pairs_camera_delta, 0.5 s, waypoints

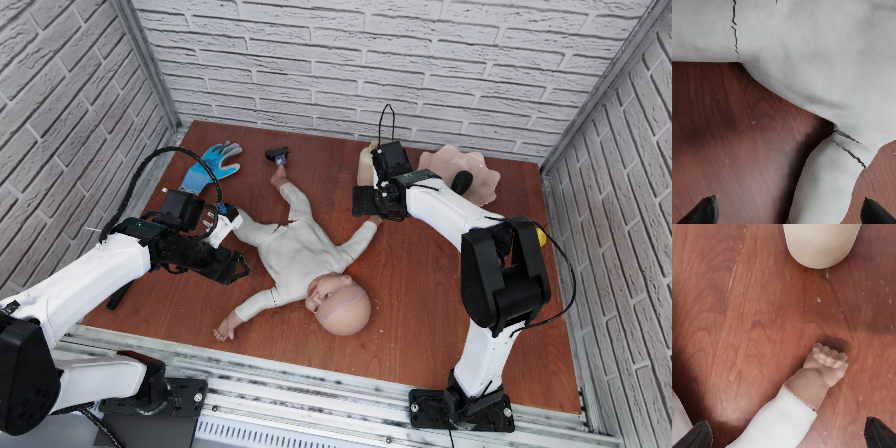R 91 -44 912, -19 8 98, 98 2 19, 78. L -226 91 814, 41 30 86, 83 26 -49, 73. Camera 846, 2 -56 -83

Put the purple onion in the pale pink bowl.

R: position x=+82 y=+18 z=-11 rotation rx=+1.6 ry=+9.9 rz=+8.9 grip=+1 | L: position x=-20 y=-44 z=+23 rotation rx=-6.6 ry=-14.5 rz=-12.8 grip=+1
